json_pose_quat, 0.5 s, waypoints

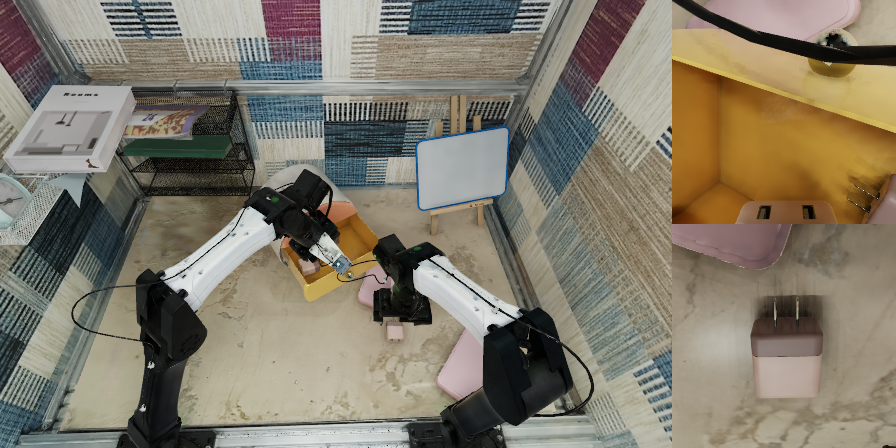R 237 -202 94, -1 0 -100, -7 -100 0, 79. L 379 -44 194, 24 -42 -87, -54 69 -48, 41. Camera -112 -45 889, 63 -2 -78, -3 -100 0
{"right": {"position": [0.237, -0.202, 0.094], "rotation": [0.001, 0.999, -0.037, -0.004], "gripper": 0.079}, "left": {"position": [0.379, -0.044, 0.194], "rotation": [0.049, -0.307, 0.918, -0.246], "gripper": 0.041}}

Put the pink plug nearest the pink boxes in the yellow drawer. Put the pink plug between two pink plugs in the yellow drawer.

{"right": {"position": [0.238, -0.203, 0.094], "rotation": [0.001, 0.999, -0.039, -0.004], "gripper": 0.080}, "left": {"position": [0.380, -0.047, 0.179], "rotation": [0.045, -0.313, 0.921, -0.227], "gripper": 0.020}}
